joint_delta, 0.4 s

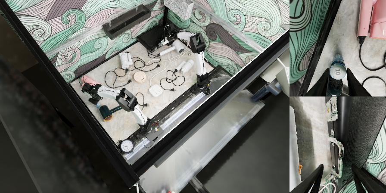R joints -8 125 96 -29 -4 -98, 537 -370 70, 54 -1 -84, 84 1 54, 67. L joints 23 115 91 -48 0 0, 418 482 91, 28 13 -95, 39 -92 0, 39. Camera -303 601 1401, 34 -30 -89, -64 -77 1

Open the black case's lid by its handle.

R499499499513491505499 L498498502502497499497
